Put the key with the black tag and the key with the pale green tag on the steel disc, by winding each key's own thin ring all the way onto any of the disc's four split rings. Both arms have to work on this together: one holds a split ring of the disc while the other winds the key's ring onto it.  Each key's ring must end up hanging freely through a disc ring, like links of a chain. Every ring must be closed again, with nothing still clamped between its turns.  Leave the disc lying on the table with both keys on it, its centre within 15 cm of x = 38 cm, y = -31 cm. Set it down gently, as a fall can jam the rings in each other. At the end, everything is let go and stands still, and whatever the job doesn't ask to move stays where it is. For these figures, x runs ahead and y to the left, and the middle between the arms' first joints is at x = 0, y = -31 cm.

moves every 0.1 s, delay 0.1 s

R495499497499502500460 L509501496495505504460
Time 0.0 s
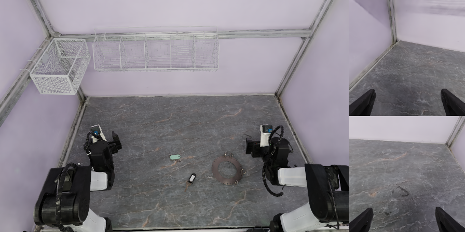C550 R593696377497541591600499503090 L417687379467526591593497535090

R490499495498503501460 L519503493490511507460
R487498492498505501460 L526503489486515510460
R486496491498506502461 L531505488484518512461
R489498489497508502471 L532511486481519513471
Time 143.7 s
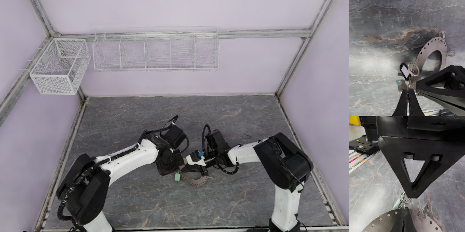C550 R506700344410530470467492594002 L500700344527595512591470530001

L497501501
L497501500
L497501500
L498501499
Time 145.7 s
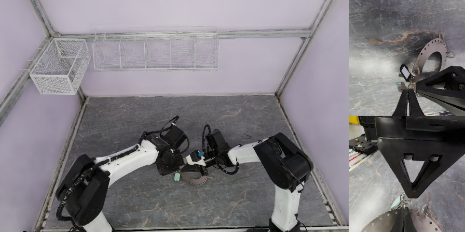C550 R506700344409530470466491594002 L499699344526595514591471529001

hold
hold
hold
hold
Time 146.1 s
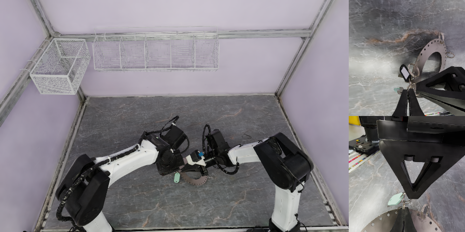C550 R506700344409530470466492594002 L499700344526595514591471529001

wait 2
R500501500493502498499 L500501499502498501500
R500501500486505496499 L501502500505497502500
R500501500480507494499 L500502500508496503500
R500501500477508493499 L499502501510496503500
R500500501476508493499 L498500502512495503500
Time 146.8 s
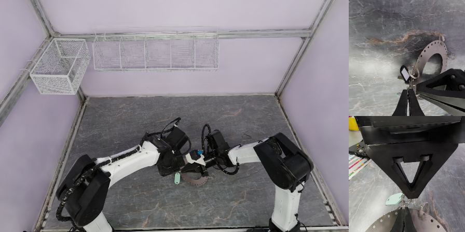C550 R507700343409530470472510595002 L500700344523595520591472530001

R499499502476509493499 L498499503513495502500
R499499502475509493499 L498499503513495502500
R499499502475509493499 L498499503512495502500
R499499503475509493499 L497499503513495502500
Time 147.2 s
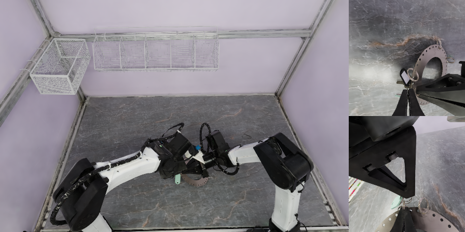C550 R507701343409529470480531593002 L500700344519594529591472530001

R499498502476509493499 L497499503513494502500
R499498502476509493499 L497499503513494502500
R499499502476509493499 L498499503513494503500
R499498503483507496499 L497499503510496502500
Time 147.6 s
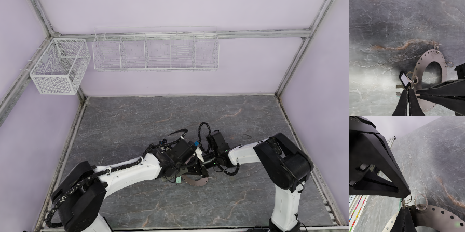C550 R507701342409529471491556582002 L500700344514591540591472530001

R498498503490505498499 L497498503507497500500
R498497503496503499499 L497498503504498499500
R498497504 L497497503504498499500
R498497504 L498497503504498499500
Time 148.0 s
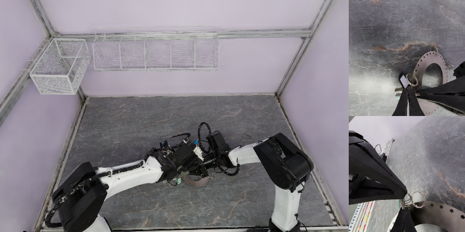C550 R507702342409529471495562578002 L500700344513590542591472530001

R498497504 L498497503504498499500
R498497504 L498498502503499499500
R499498504 L498499502
R499499503
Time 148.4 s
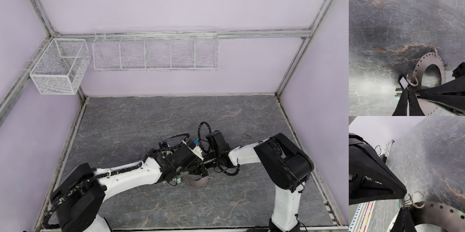C550 R507701342408528472495562578002 L499700345514588544591470530001

R499500502
hold
hold
hold
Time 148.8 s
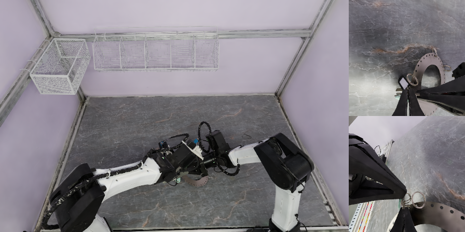C550 R507701343408529472496562579002 L499700345514588545591470530001

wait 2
R500500501494502499499 L501500500502498501500
R500500501488504497499 L502500500505497502500
R500500500484505496499 L502501499508497503500
R500500499481506495499 L502501500510496503500
R500501499480506494499 L501502500510496503500
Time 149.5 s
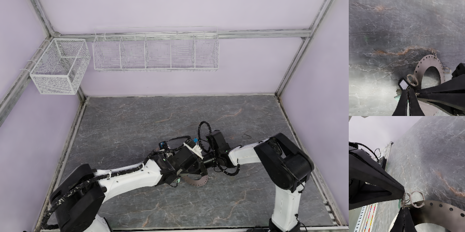C550 R507701343408528473501570571002 L499699345510585551591471531001

R500500499479506494499 L502502500510496503500
R500500499478507494499 L502502500510496503500
R500500499478507494499 L502502500510496503500
R500500499484505496499 L502503501507496502500
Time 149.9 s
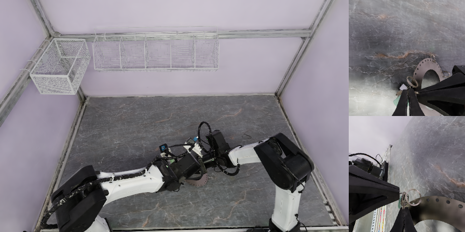C550 R507701343408528474510583556002 L499699345506580560591470530001

R500500499490503498499 L502504501504497501500
R500501499495501499499 L502504501
R501501499497500500499 L503504500
L503505499
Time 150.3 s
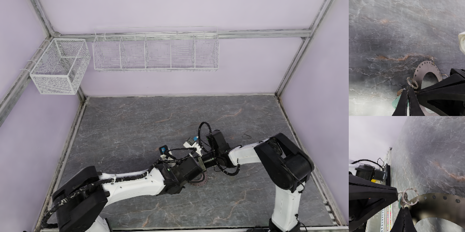C550 R507701343408528474513586549002 L499698345505578563590470531001

R501501498 L503505499
R500501498 L503505499
R500501498 L502504499
R500501497 L502504498
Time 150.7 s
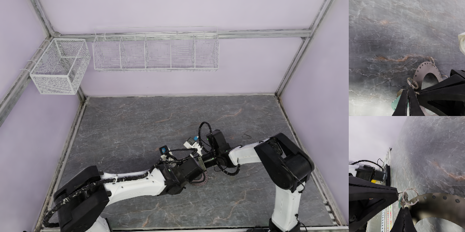C550 R507701343408529474513586549002 L499699346504577564590470531001

R500501497 L501503498
R500501498 L501502498
R499500498 L501502498
R499500498 L501502498
R500500498 L501502498
R500500498 L501502498
R499500498 L501502498
R499500498 L501501498
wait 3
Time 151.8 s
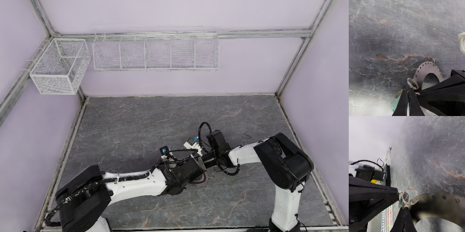C550 R507702343408528474513587548002 L499699346503577564590470532001

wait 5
L500500500499501500514
L500500500499501500506
hold
R501502504501502498499
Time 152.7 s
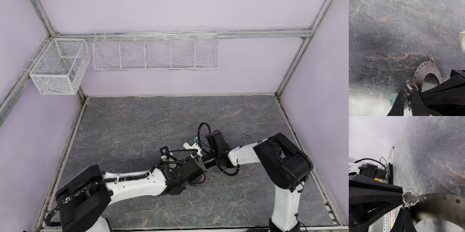C550 R507701341408526471510588547002 L499700345503578562590471532005

R502503505501503497499 L503498502
R502503505501503497499 L503498502
R501503505501503498499 L503498502
R501503504501503498499 L503498502
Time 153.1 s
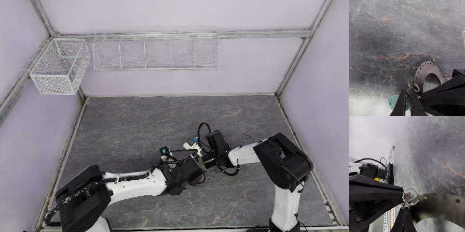C550 R507701341408526471510588547002 L499700345503578562590471532005

R501503504501503498499 L502498502
R501502504501502498499 L502497501
R501502504501502498499 L503497502
R501501503 L502497501
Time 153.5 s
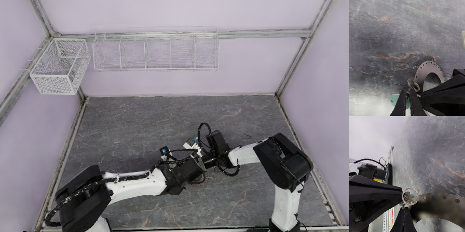C550 R507701342408527473512587548002 L499700345503579562591472531004

L502497502
L501498501
L500498501
hold
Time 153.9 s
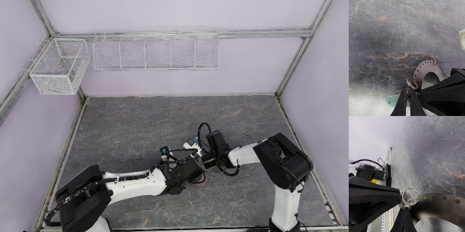C550 R507702342408528473513587548002 L500700345504578562590470531004

L500498501
hold
hold
hold
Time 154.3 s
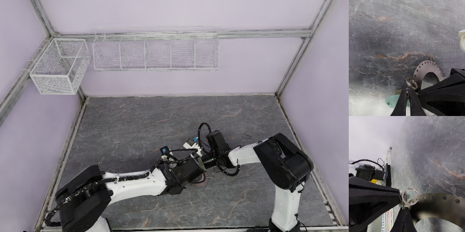C550 R507702342408528474513587548002 L500700345505578562590470531004

hold
hold
hold
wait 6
L498500500501499500506
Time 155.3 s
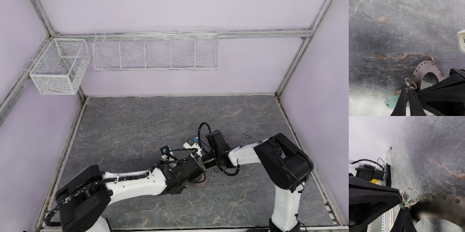C550 R507701342408528473513587548002 L500700345505578562590470531005

L498500500501499500506
hold
hold
hold
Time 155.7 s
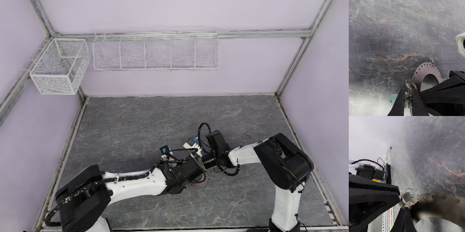C550 R507702342408529473513587547002 L500699346504577563590470531009

L500502499
L500502499
L500502499
L500502499
L500502499
L499502499
L499502498
L499502498
L499502498
L498502498
L499502498
L499501499
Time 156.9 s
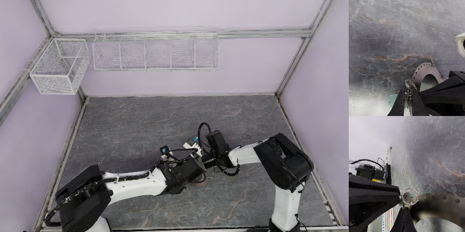C550 R507701342408528473513587548002 L499700346504577563590470532009

hold
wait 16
L499497498
L499494497
L499491495
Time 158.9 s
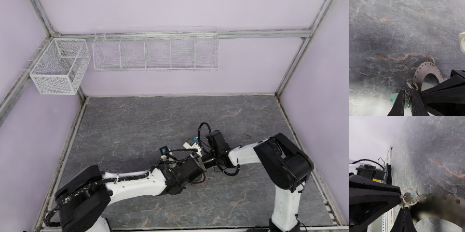C550 R507701342408528473512587548002 L499699345504578563590470532009

L499490494
L500490493
L500488494
L501490497
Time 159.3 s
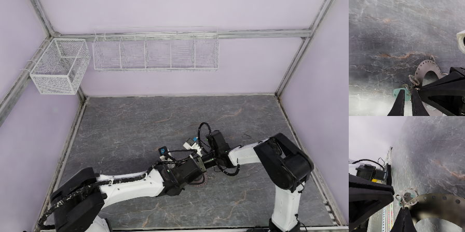C550 R507701342408528473512587548002 L498697343504578562590471532009

L502492500
L503494501
L503495501
L504495502
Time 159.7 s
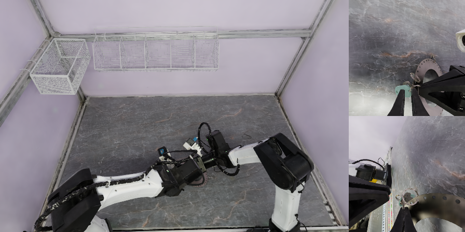C550 R507701342408528473512587548002 L498696342503578562590471532009

L504495502
L504495502
L502497502
hold
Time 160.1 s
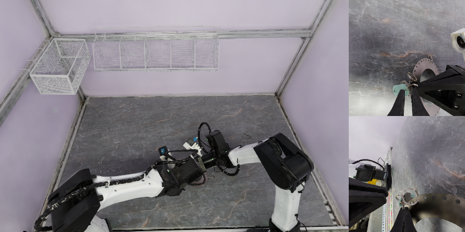C550 R507701342408528473512587548002 L499695342505578562590469531009

hold
hold
hold
hold
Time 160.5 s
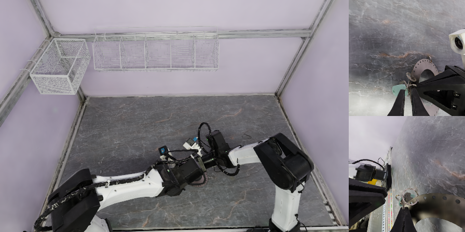C550 R507701342408528473512587548002 L499695343504578563590470531009

hold
R500501500507498502499 L500501500494502499500
R500500500514495504499 L500500499489503498500
R500501500521493506499 L501501498484505497500
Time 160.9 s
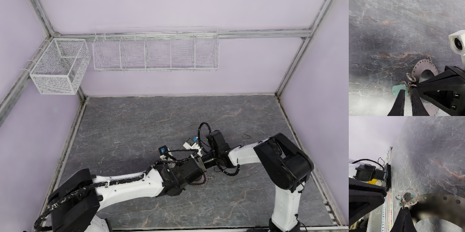C550 R507701342408528473511585551002 L499694343505579562590469532009

R500500500524492507499 L500502496481507497500
R500501500525491507499 L501504493479509497500
R500501500526491507499 L502505490477510496500
R500501500526491507499 L502506489477510496500
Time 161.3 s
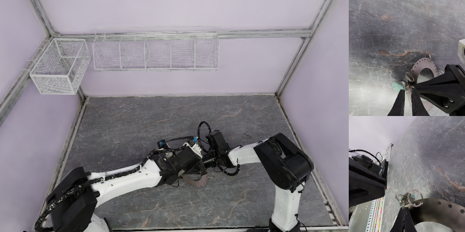C550 R507701343408528473500571570002 L499693345510587549589470534009

R501502499525491507499 L502507488476511496500
R501503498525491507499 L502509487476511497500
R501503498525491506499 L503508487476511497500
R501503498525490506499 L503507487476511496500
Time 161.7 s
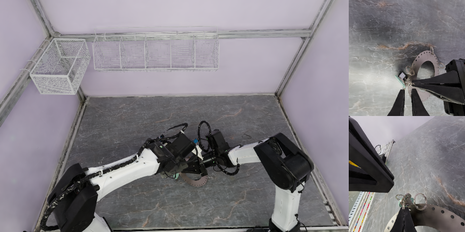C550 R506700343408528472489551585002 L499693344516594532590473535009

R501503498525490506499 L503507487476510495500
R501503498525491506499 L502507487476510495500
R502504497524491506499 L503507487476510495500
R502504497524491506499 L503507488476510494500
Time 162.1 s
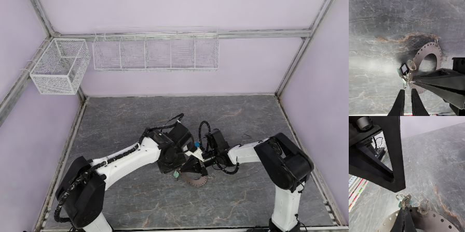C550 R506699344409529471478526594002 L499693344520597513591477534009

R502504497524491506499 L503507489476510494500
R502504497524491506499 L502506489476510494500
R502504497524491506499 L503506489476510494500
R502504498524491506499 L503505488476509493500
